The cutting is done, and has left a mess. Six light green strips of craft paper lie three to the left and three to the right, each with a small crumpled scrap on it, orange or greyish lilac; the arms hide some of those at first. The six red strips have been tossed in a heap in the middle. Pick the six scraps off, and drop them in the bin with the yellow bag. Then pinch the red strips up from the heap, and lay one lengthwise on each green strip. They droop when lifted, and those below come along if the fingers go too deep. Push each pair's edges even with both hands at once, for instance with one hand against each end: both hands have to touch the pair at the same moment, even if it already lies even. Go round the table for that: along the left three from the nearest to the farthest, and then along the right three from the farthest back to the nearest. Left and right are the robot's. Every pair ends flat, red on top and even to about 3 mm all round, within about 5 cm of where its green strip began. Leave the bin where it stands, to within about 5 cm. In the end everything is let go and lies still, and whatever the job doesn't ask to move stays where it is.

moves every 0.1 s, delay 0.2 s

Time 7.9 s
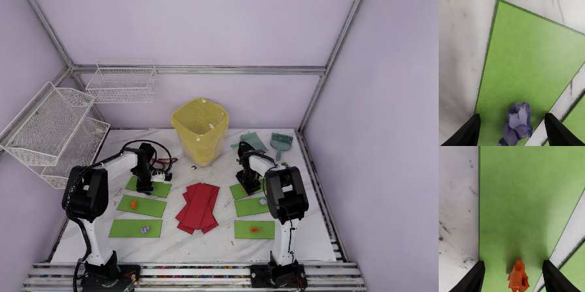C551 R535725367500600501547501412062 L421726368499600500508500400065

R503506494 L499506495
R503506494 L499506495
R503506493 L499506495
R503506493 L499506495
R503506493 L499506495
R503506493 L499506495
R503506493 L499506495
R503499493 L499499495
R503492493 L499492495
R502494494 L499494495
R502496494 L499497496
R502496494498501500460 L499496496499501500460
R502496494498501500460 L499496496499501500460
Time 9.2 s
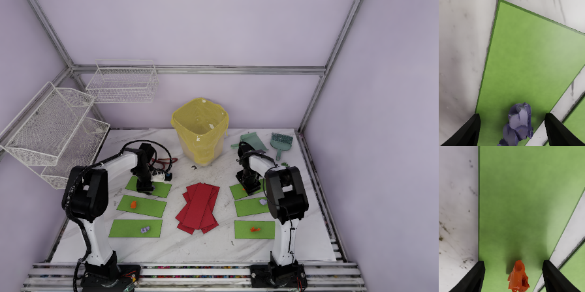C551 R535725367500600501547501412062 L421726368499600500508500400065

R502497497499501500460 L499497495499500500460
R501497497499500500476 L499497495499500500473
R501497497499500500485 L499497495499500500479
R501497498500500500487 L499497495499500500479
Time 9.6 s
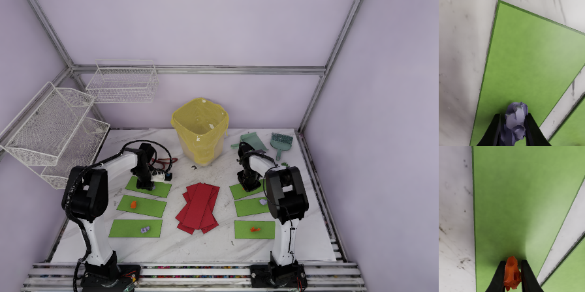C551 R535725366500600499547499412014 L421726368500600501507501400022

R501497498500500500486 L499497496499500500479
R501497498500500500486 L499497496
R501497498 L499497497
R500497499 L499497497
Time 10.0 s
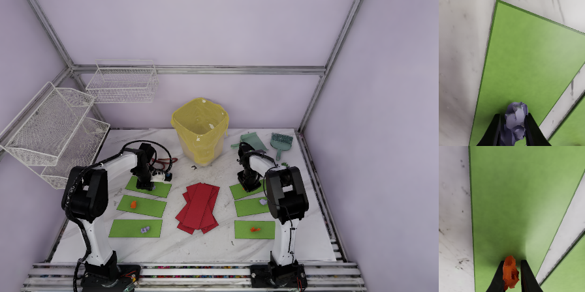C551 R535725366500600499547499412014 L421726368500600500507500400022

R500497499 L499497499
R500497500 L500497501
R500497501 L500497503
R500498501 L501498505
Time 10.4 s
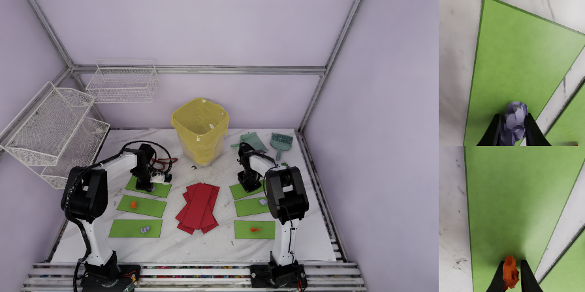C551 R536725365500600498547498412014 L421726366499600498507498400022

R499475502 L501474505
R499451502 L501450505
R499454504 L501451507
R499467505 L501465507503500500490
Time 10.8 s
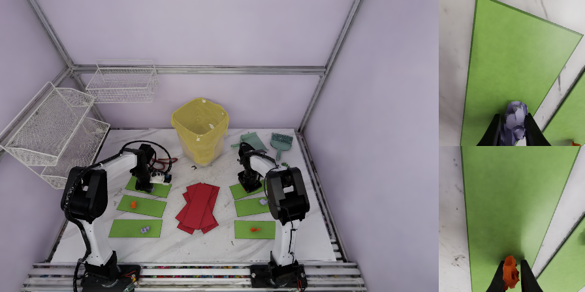C551 R536721364501600497546497411014 L420722365499600496507496400021

R500489499 L500488500
R501501497
L500501502
R500502503 L501501505
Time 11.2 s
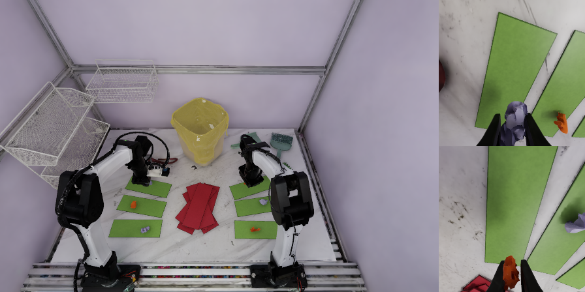C551 R536712365500600500546500411014 L420712366499600499507499400021

R499502504 L501501506
R499501504 L501502506
R499502504 L500503504
R500503502 L500504502
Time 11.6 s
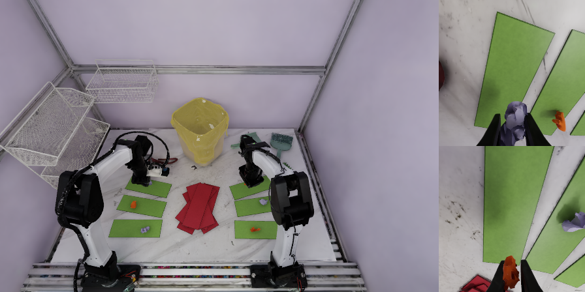C551 R536712365500600500546500411014 L421712367499600499507499400021

R500504501 L500503502
R500502500 L500501502
hold
hold
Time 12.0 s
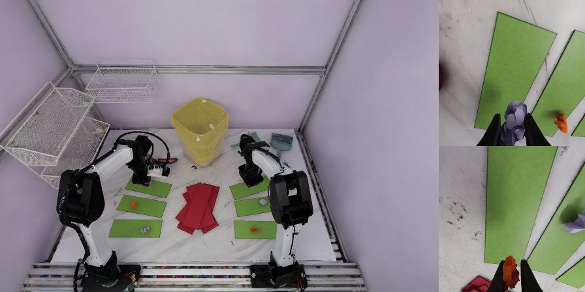C551 R536713365500600499546499411014 L421713367499600498507498400021

hold
R496482505505494499490 L505477506504495495490
R492463510510488497490 L511454512508490490490
R489447514515483496490 L517434516511485485490
R488436514518480495490 L519423514512482481490
